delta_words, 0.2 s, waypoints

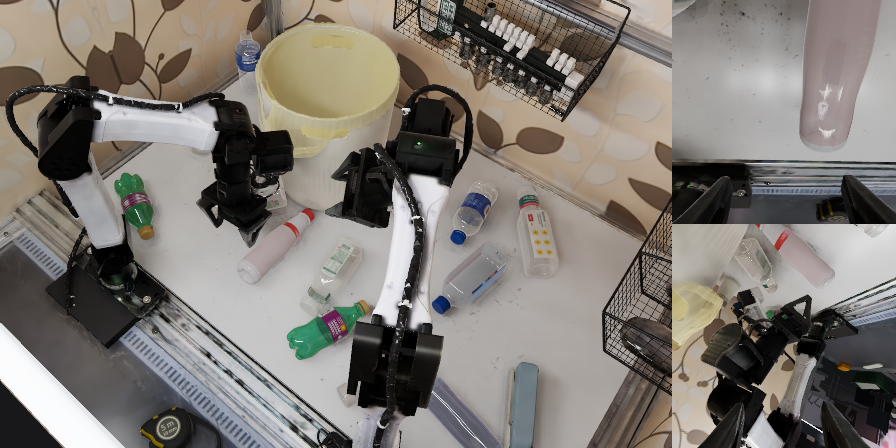R 5 739 570, -63 68 37, -16 36 -92, 50. L -185 946 646, -11 98 -17, 82 -1 -57, 73. Camera 1065, 0 82 57, 100 0 0

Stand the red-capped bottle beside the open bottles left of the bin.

R left 4 down 6 near 7 tipnear 10 cw 8 tipleft 6 close 1 L right 19 up 14 near 11 tipnear 2 tipright 4 close 1
